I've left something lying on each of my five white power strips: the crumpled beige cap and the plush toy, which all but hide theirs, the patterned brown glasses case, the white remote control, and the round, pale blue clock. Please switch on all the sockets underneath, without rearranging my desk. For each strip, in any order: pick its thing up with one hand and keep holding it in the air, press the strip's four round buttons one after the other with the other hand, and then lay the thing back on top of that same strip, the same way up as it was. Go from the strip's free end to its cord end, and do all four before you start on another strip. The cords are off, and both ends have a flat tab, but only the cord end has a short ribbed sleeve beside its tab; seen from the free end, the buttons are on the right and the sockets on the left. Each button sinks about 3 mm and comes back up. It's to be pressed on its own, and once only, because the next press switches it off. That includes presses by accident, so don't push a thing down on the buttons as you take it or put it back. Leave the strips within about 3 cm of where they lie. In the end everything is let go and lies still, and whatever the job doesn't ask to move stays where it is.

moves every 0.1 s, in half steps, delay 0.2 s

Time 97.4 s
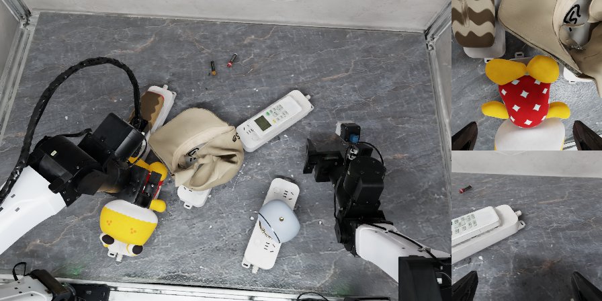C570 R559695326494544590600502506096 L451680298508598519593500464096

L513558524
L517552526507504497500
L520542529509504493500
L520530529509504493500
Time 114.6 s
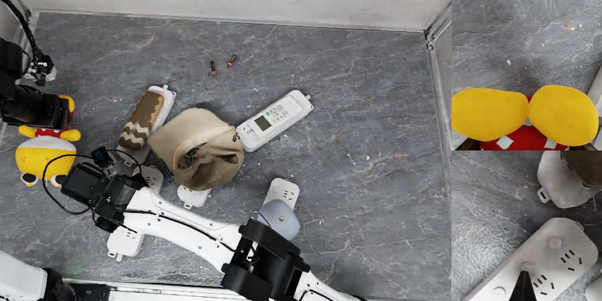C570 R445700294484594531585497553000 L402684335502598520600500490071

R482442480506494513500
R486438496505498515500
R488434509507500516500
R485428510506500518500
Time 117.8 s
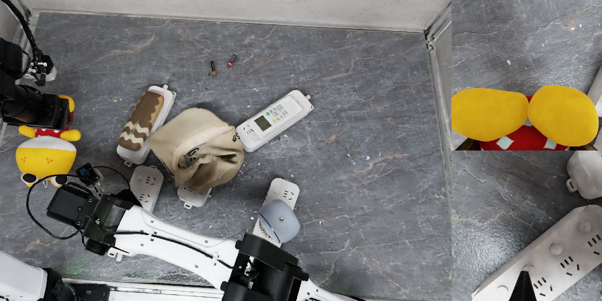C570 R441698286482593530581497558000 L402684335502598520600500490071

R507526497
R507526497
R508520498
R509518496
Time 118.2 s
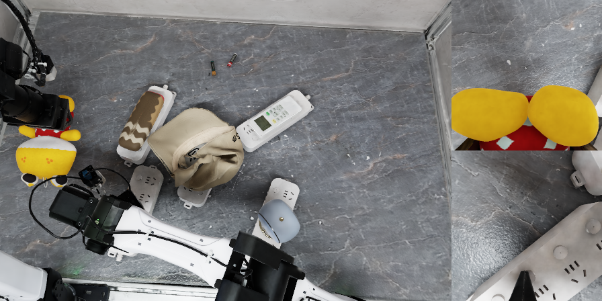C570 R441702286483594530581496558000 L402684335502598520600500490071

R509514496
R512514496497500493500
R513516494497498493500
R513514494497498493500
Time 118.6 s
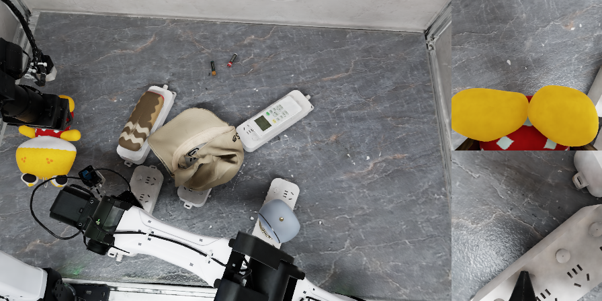C570 R441702286483594530581497558000 L402684335502598520600500490071

R512514496497500493500
R512514496497500493500
R512512496497500493500
R512512496497498493500
R512512496497500493500
R512512496499500495500
R512512496499500495500
R512512496499500495500
R512510496499500495500
R512510496499500495500
R512510496499500495500
R512512496497500493500
R507472497500500500500
R503432499504500509500
R497414493504498512500
R494396487506496518500
R479400464508490519500
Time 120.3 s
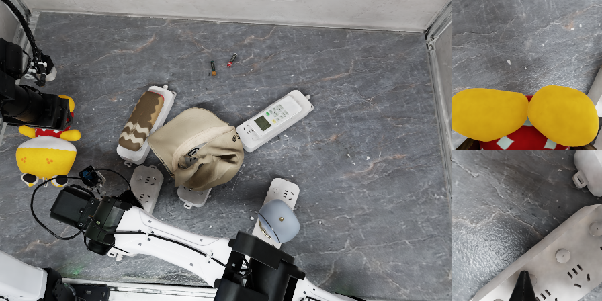C570 R441702286483594530581496558000 L402684335502598520600500490071

R465406442506486520500
R460418443506484520500
R459430447506486518500
R467432473506492520500
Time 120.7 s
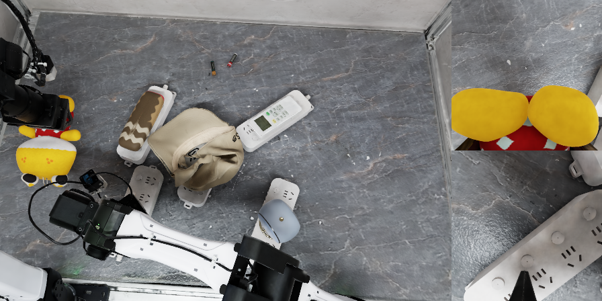C570 R443700282485595529580495560000 L402684335502598520600500490071

R470430491506496520500
R472428504507498523500
R471426506507498523500
R471426506507498523500
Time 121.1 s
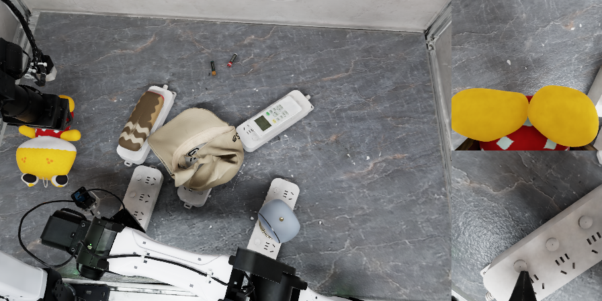C570 R442700275485595527576494564000 L402684335502598520600500490071

R471426506507498523500
R472430504507498523500
R474438505506498520500
R479460504503500514500
R487486502501500505500
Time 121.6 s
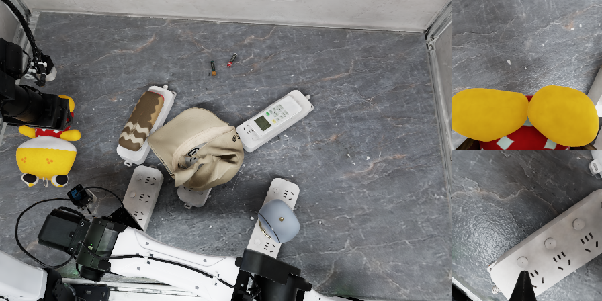C570 R440695276480594529577497564000 L402684335502598520600500490071

R494506499
R501514498
R501514498
R501514498
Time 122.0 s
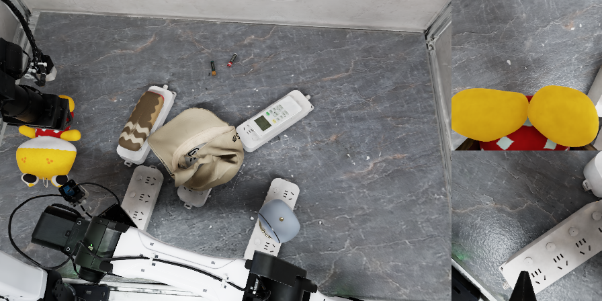C570 R438689276475592530577500564000 L402684335502598520600500490071

R501514498
R503514499
R502514501
R502514501
R501512498
R501512498
R501510498
R502506501
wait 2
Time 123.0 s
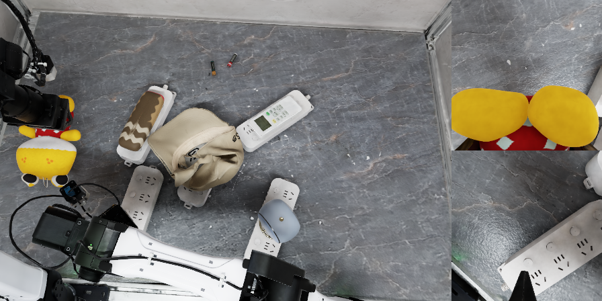C570 R438691276476592530577499564000 L402684335502598520600500490071

hold
R501514498499500497500
R502528497499500495500
R504542498498500492500
R505548499497500489500
R507546500496500491500
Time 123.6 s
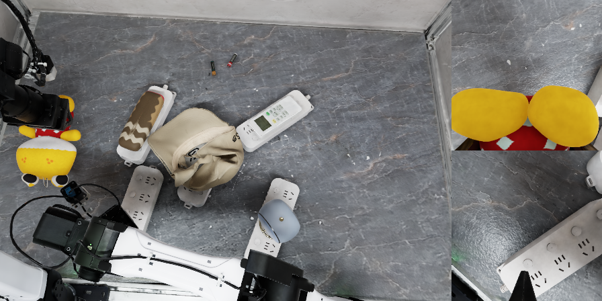C570 R438693276477593530577498564000 L402684335502598520600500490071

R507540500498500492500
R505530499497500493500
R504528498499500495500
R505530499
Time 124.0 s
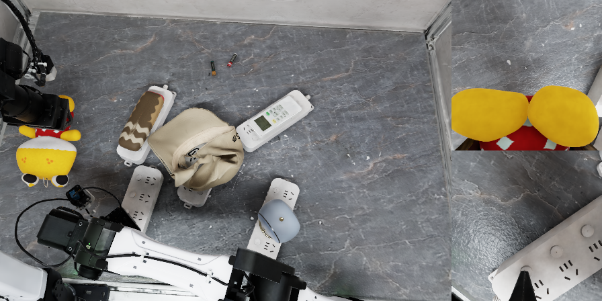C570 R439699276481594528577496564000 L402684335502598520600500490071

R507530497
R505522499
R505518499
R505514499
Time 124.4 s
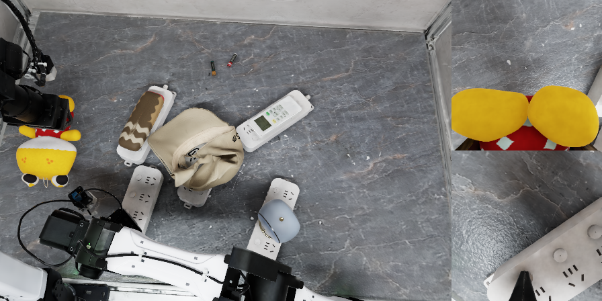C570 R439702276483594528576495564000 L402684335502598520600500490071

R508514498
R508514498
R508514498
R508512498
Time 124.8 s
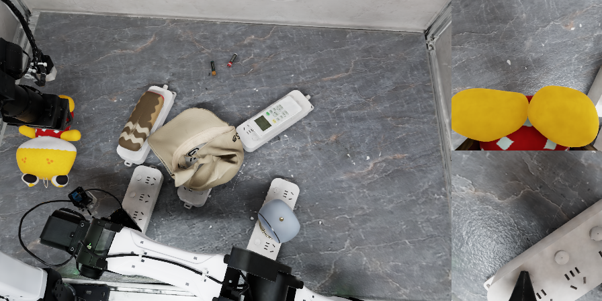C570 R439702276482594528576495564000 L402684335502598520600500490071

R510512499
R510512499
R509512496
R509512496
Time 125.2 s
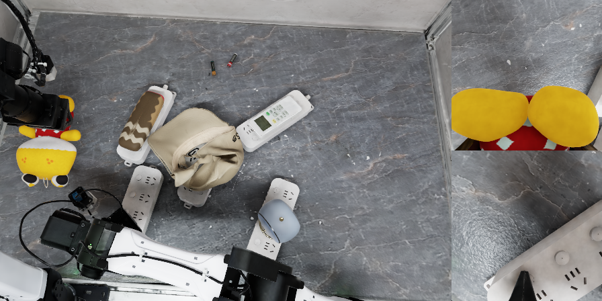C570 R439703276482594528577496564000 L402684335502598520600500490071

R509512496
R510512499499500495500
R510490499499500495500
R509470496
R509430496499500495500
R511394497
R539390493497496493500
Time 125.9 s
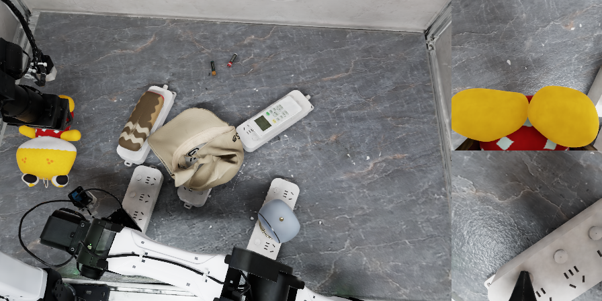C570 R439701276482594528576495564000 L402684335502598520600500490071

R575404484495492490500
R610442475491488483500 L515500486498504499490
R618442475493486489500 L533500473498506499490
R614440482493484496500 L565496446498510499490
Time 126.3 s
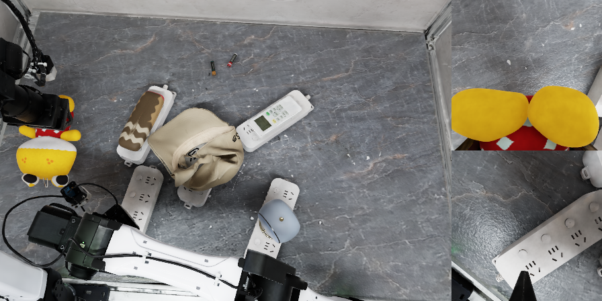C570 R446691274488596526575492566000 L402684335502598520600500490071

R607444485495484501500 L593486427502514501490
R608458483495484504500 L611472417504514500490
R615470480494482506500 L611470413507512500490
R623476478492484505500 L609478409503510499490
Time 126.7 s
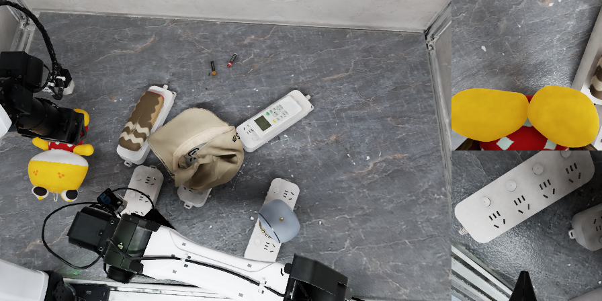C570 R464688271494598521571490570000 L413686326504598517598499482071

R625476479494486506500 L606488405500508500490
R615478480495490509500 L606496405497508501490
R608480479496492507500 L604502404499508502490
R582480484498494508500 L587518414499506502490
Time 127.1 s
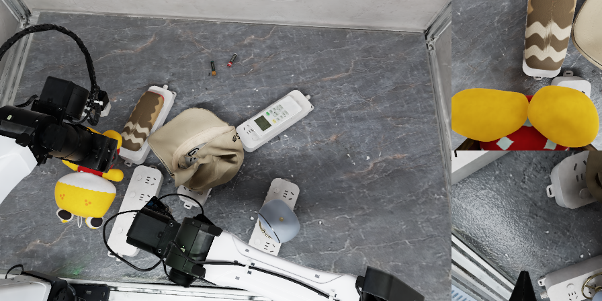C570 R487688267496599516567491574000 L434682312507598519595499470071

R561480488498496508500 L572532427500502500490
R530480493499496506500 L538548460
R512482496499498506500 L519554488505492499490
R501482498500496504500 L507548509508490498490
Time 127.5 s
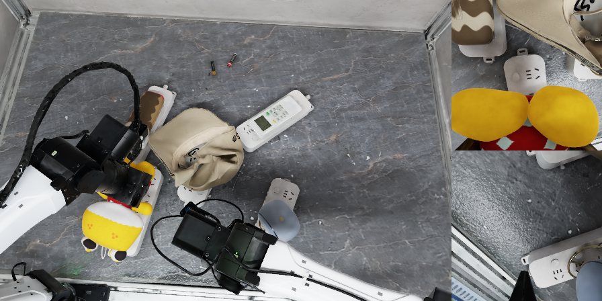C570 R501688265495599515567492574000 L449685297508598516592499460071

R502484497 L507542516508494498490
R501484498 L506532518507494497490
R501484498 L505530515505496499490
R501484498 L504522509
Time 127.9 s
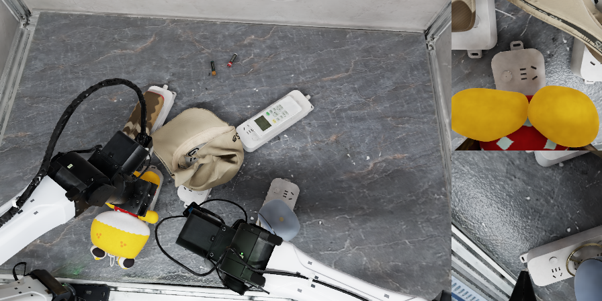C570 R502688264495599515566493574000 L450693295507598517593499462071

R501486498 L503514507
R501490498 L502510508
R500494500 L501508505
R499496502 L500510504
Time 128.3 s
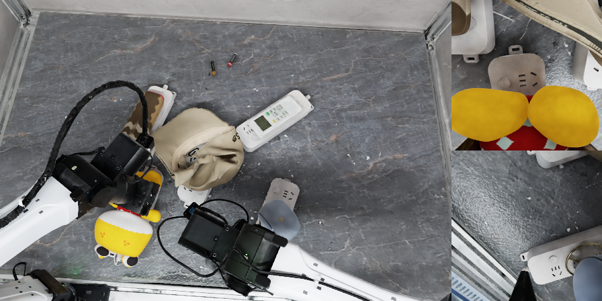C570 R502686264493599514566494575000 L451695296508598518593499463071

R496496502 L498508503
R496496502 L499506502
L499504502
L499504502
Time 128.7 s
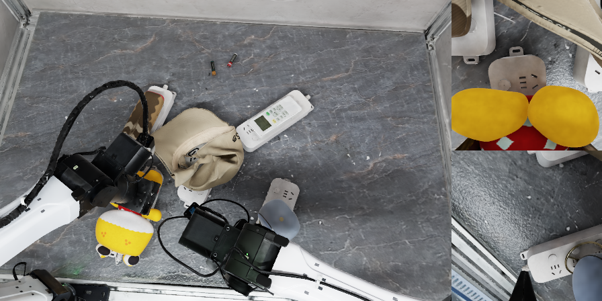C570 R502686264493599514566494575000 L451695296508598518593499464071

hold
hold
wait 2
L499502502500500500526
L499500502500500500526
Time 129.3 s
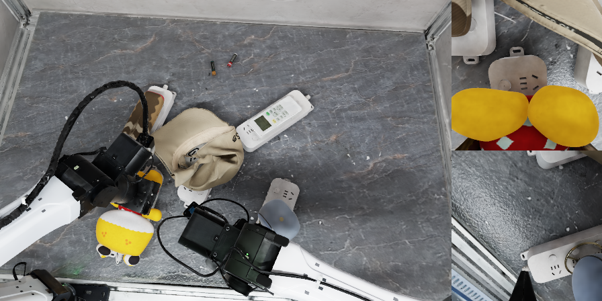C570 R502686264493599514566494575000 L451696296508598518593499464071

L500498500500502500517
L499496497
L500496496
L500496496
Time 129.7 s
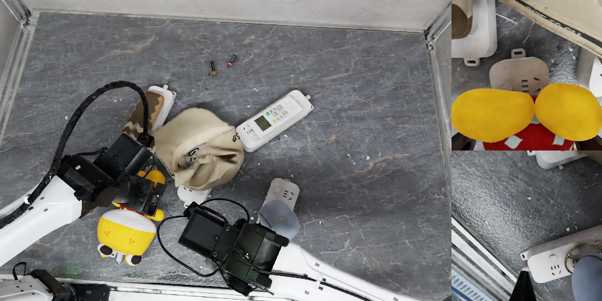C570 R502686264493599514566494575000 L450697297507598519593500464095

L500496496
L500496496
L500496496
L500496496
L500496496
L501496498
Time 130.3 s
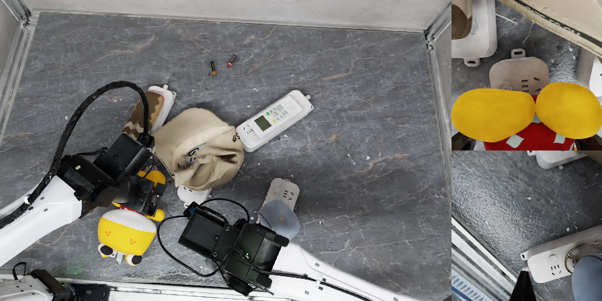C570 R502686264493599514566494575000 L450697297507598519593501464095

hold
hold
hold
hold
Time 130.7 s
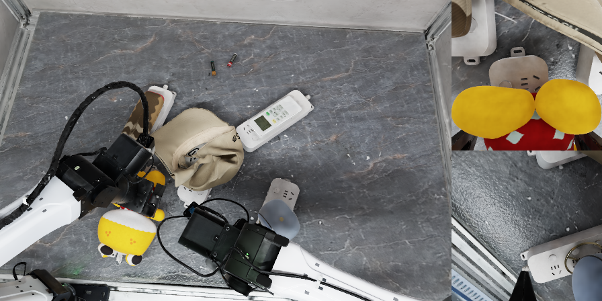C570 R502686264493599514566494575000 L450696297507598519593500464095

hold
L499480497
L499460495
L496420488
L496388484
L517380499503504495500
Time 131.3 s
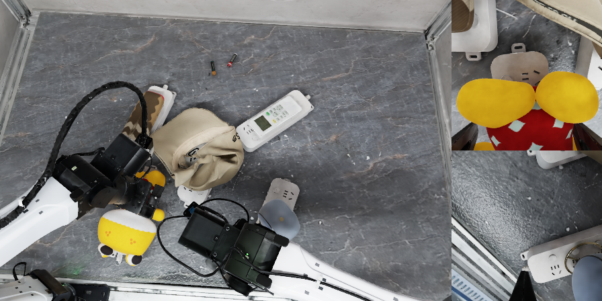C570 R502686264493599514566494575000 L450693296507598518593500464095

L538388511503510495500
L570422540502516492500
L594454561503524490500
L612484577504528489500
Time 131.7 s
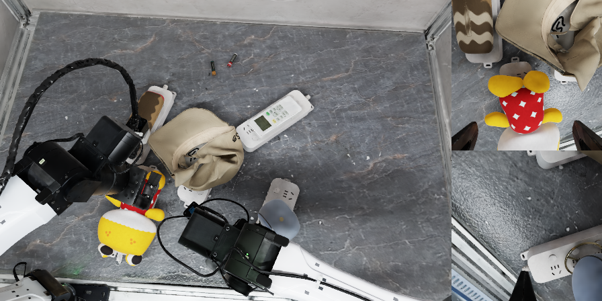C570 R502686264493599514566494575000 L454673298514596525592497461095

L625492587509530485500
L637492594517532480500
L646492599522534476500
L650500600524534475495
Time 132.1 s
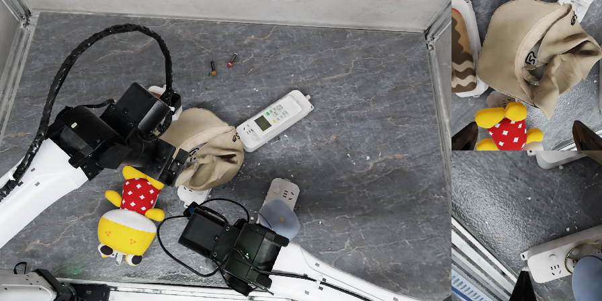C570 R502686264493599514566494575000 L470669310521595523586494450095

L655508600525534473495
L656518598525534473500
L657524597528534473500
L655532591528534473500
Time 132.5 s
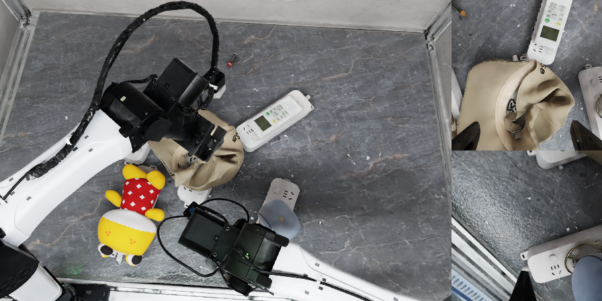C570 R502686264493599514566494575000 L490671323533590527577491436091

L654538586530534474500
L637544571527528474500
L620548561523524477500
L589542542519516481500
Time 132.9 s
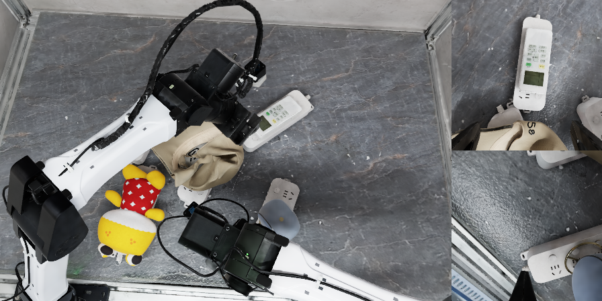C570 R502686264493599514566494575000 L510680336545585529565491425091

L572532536516512484500
L550512525514508485500
L540498522513506487500
L534490518510504487500
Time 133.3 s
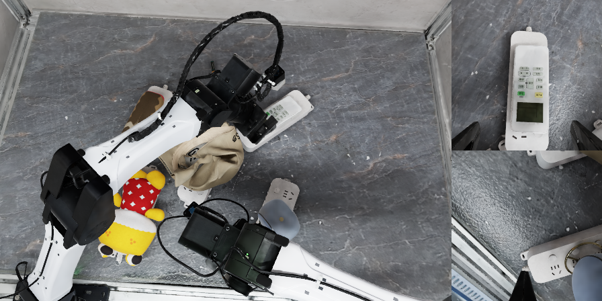C570 R502686264493599514566494575000 L519689340550581529559492420091

L528492515509504489500
L528494512506504490500
L528496512506504490500
L524498510505502491500
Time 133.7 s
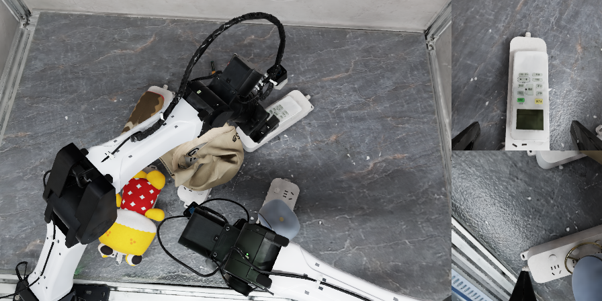C570 R502686264493599514566494575000 L521689341552580530558493419091

L516502508
L510500503
L503498502
L501496503
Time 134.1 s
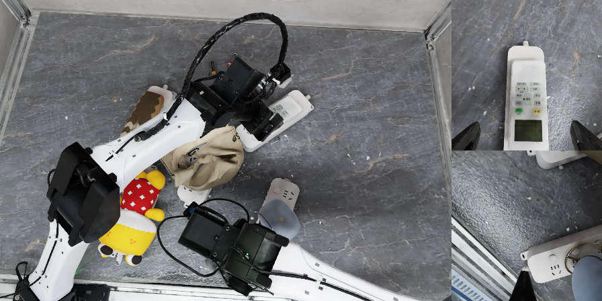C570 R502686264493599514566494575000 L523689343555577531557492418091

hold
hold
hold
hold
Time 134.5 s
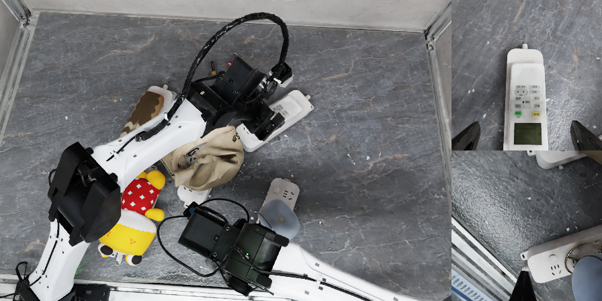C570 R502686264493599514566494575000 L524688343556577532557492418091

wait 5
L506518501
L517534503499502502500
L524550507
L528560508
L525552506
L524536507
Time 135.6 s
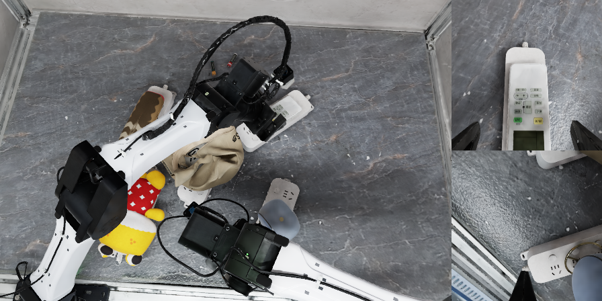C570 R502686264493599514566494575000 L526693344555578531557492418091

L520518510505500496500
L521508512506500494500
L515502509505500496500
L512500507
